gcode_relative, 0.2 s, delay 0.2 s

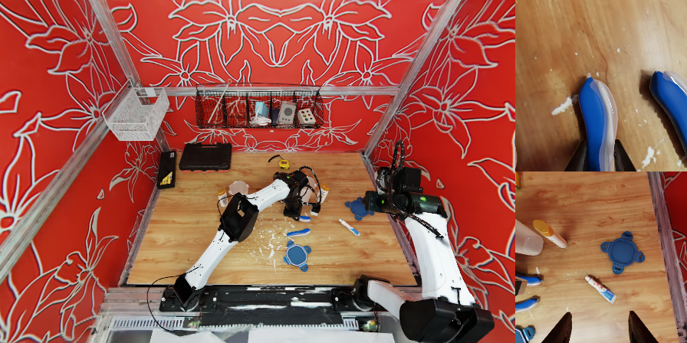R 272 -349 231, 56 -5 -83, -10 -99 -1, 51. L 327 -117 15, -13 -34 -93, -95 31 2, 23. Camera -128 62 873, 65 0 -76, 0 -100 0

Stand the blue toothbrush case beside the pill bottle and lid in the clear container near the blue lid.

T1 G91 G1 X16.5 Y43.8 Z26.0 A7.5 B-0.2 C2.8 S41.8
T2 G91 G1 X11.6 Y-0.4 Z72.4 A-4.7 B2.0 C13.7 S13.2
